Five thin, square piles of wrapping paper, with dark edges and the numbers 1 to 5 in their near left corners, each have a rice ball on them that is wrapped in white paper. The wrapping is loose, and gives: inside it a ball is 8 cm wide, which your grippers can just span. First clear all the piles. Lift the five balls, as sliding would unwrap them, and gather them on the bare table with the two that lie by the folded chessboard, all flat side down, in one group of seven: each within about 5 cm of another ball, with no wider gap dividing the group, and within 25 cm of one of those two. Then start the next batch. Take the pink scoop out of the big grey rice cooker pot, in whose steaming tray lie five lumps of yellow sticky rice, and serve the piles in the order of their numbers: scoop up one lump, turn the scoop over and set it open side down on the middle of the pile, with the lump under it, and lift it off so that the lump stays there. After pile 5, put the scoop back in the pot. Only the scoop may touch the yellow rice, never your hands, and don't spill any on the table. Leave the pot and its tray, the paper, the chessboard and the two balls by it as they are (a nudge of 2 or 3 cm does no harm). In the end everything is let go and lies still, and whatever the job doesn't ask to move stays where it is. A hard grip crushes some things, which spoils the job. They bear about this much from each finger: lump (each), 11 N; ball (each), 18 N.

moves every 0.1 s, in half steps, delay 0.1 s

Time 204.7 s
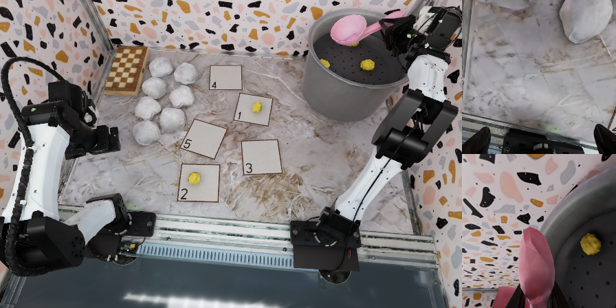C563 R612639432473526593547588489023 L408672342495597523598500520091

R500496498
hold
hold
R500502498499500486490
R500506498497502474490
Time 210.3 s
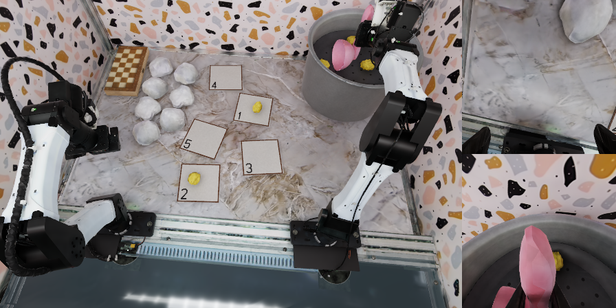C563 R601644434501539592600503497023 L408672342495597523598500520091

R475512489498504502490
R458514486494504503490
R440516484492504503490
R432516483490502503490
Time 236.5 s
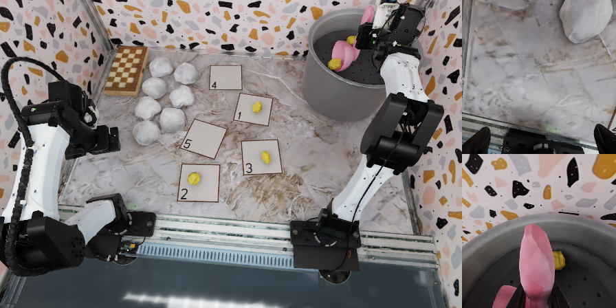C563 R601644433498538593600504501022 L408672342495597523598500520091

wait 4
R502510500500498500490
R502516500
R492514499502500500490
R484512498502504500490
R463514496
R443518490496502500490
R436518486494500499490
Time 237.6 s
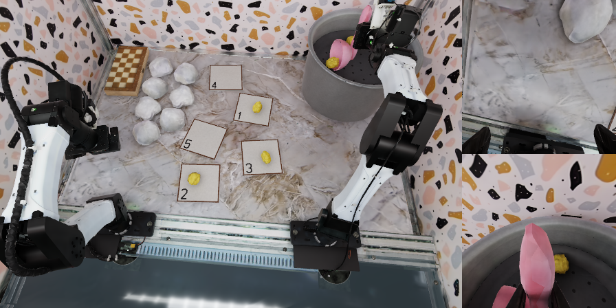C563 R598644434498535594600505501022 L408672342495597523598500520091

R442518482492500501490
R456514480490502503490
R464514478488504505490
R467506477489502509490
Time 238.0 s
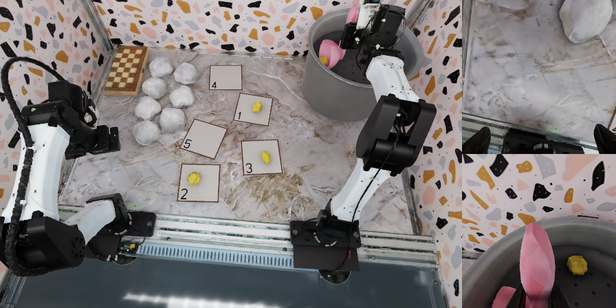C563 R589644434496535594600504502022 L408672342495597523598500520091

R467500477489500511490
R480496480491500513490
R486492483494498517490
R486492483494496521490
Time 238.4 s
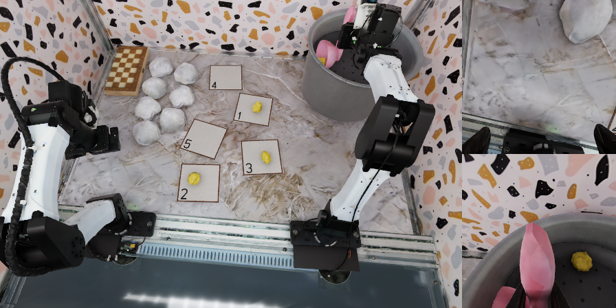C563 R588644433497537593600507501022 L408672342495597523598500520091

R488494485494496523490
R491494487495494527490
R493494489497492528490
R499494492497492530490
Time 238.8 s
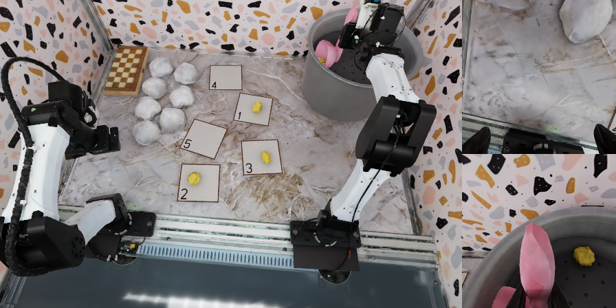C563 R588645432494539592599515500022 L408672342495597523598500520091

R506494495499494530490
R506492497499494530490
R504488498501494532490
R502488498501492534490
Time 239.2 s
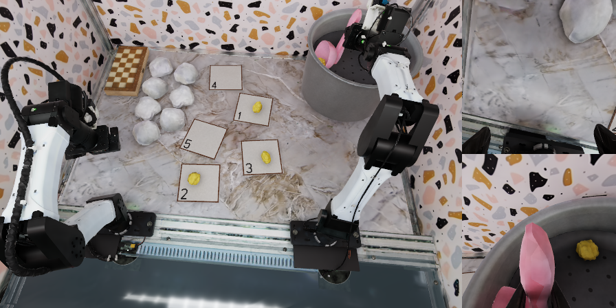C563 R591646432490541591596527499022 L408672342495597523598500520091

R504486500502492536490
R506488499502492538490
R508488501502492540490
R508488499500492542490
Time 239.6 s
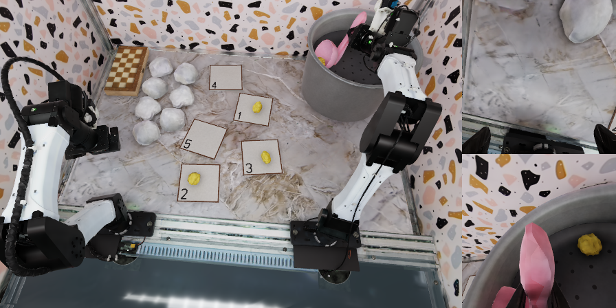C563 R594648432483540590591541498022 L408672342495597523598500520091

R508488499501492544490
R514484499501492548490
R520480498499494550490
R522468500499494552490
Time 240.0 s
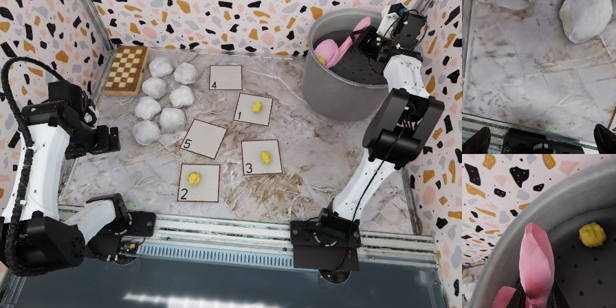C563 R597652432474540588580560496022 L408672342495597523598500520091

R522454498500492556490
R524440498500494556490
R528434497498494555490
R534428500502498542490
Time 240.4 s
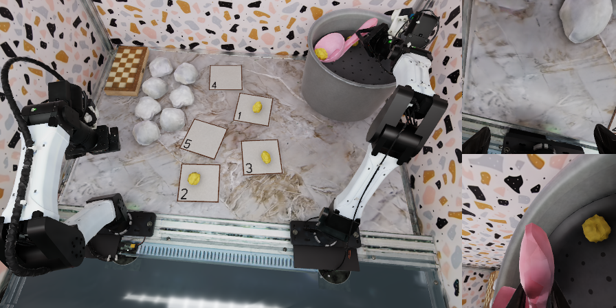C563 R600650434463535586561579494022 L408672342495597523598500520091

R540424502507500531490
R528440499508500517490
R518456496507500509490
R508472495506498503490
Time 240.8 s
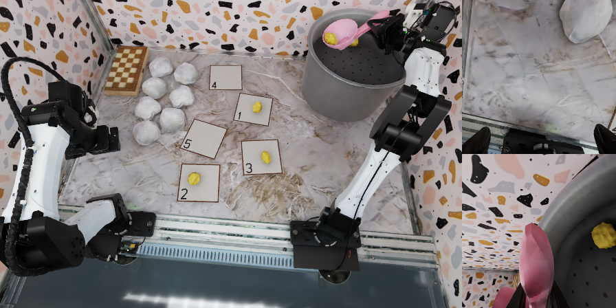C563 R605642435459529586547588493022 L408672342495597523598500520091

R508476495506500501490
R508476497508500499490
R510474497510500497490
R510474497510500495490
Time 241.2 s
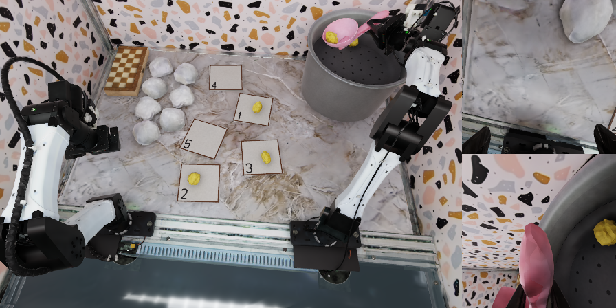C563 R605642435457529586545589493022 L408672342495597523598500520091

R510476497510500495490
R508478499508500495490
R502482500508500495490
R498484500506500495490
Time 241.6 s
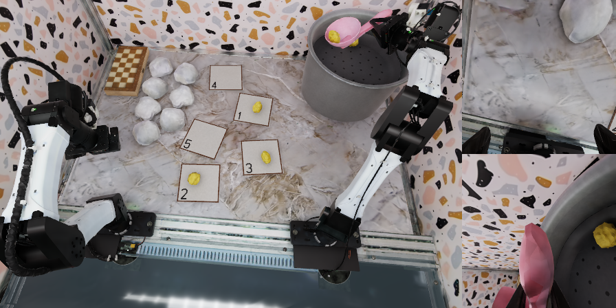C563 R606641434458527586545589495022 L408672342495597523598500520091

R498492498
R498496498
R496496498
R496496498
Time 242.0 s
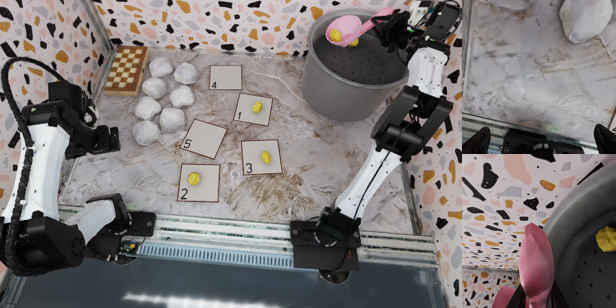C563 R606640435458526587546589496022 L408672342495597523598500520091

R498496498
R498498498
R498498498
R498498498
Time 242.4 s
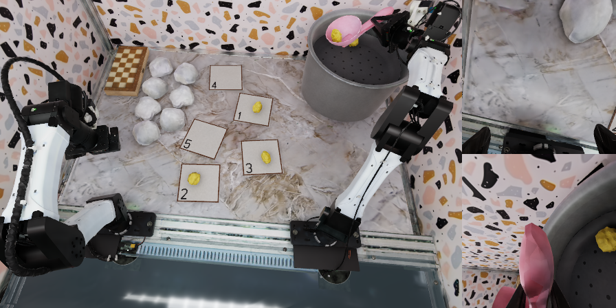C563 R606640435458526587547588496022 L408672342495597523598500520091

hold
hold
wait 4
R502504500
R502504500
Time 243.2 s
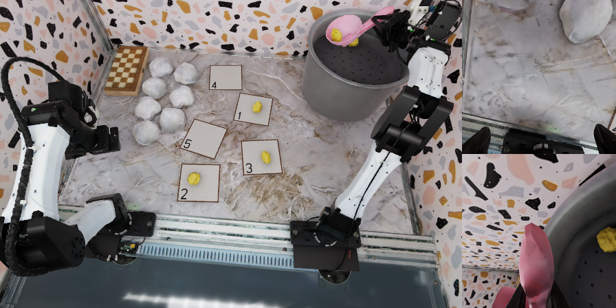C563 R606639434458526587547588497022 L408672342495597523598500520091

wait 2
R487496509500502500490
R474490519502504498490
R451480527506504495490
R425470534508500495490
R419464532510500495490
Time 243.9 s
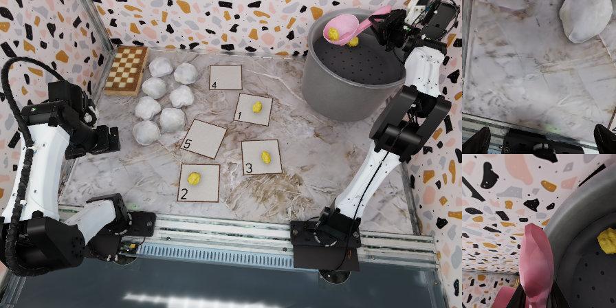C563 R603639436460527588548587495022 L408672342495597523598500520091

R419462532511500493490
R425466530513500493490
R425468532513500493490
R450478523510502495490
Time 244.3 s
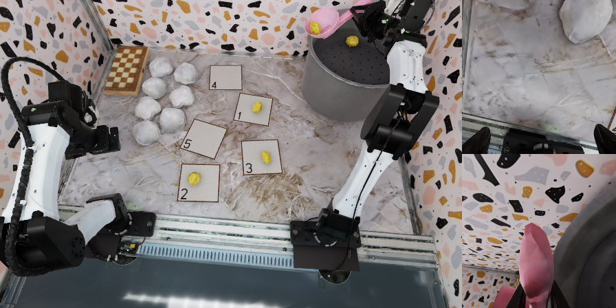C563 R588635441458525587552585501022 L408672342495597523598500520091

R446484524510502495490
R440488526511502493490
R427488530511500493490
R438488524511500493490
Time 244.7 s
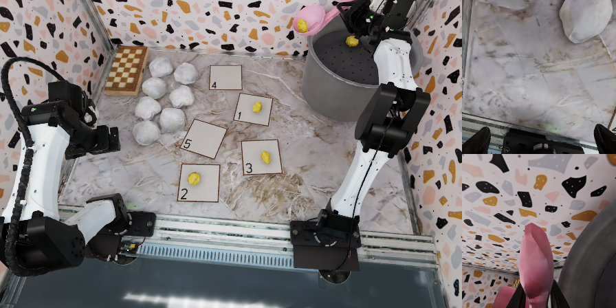C563 R579635444459524588555583503022 L408672342495597523598500520091

R436492525511498493490
R438500526511500491490
R429506531511500489490
R444508526509500491490
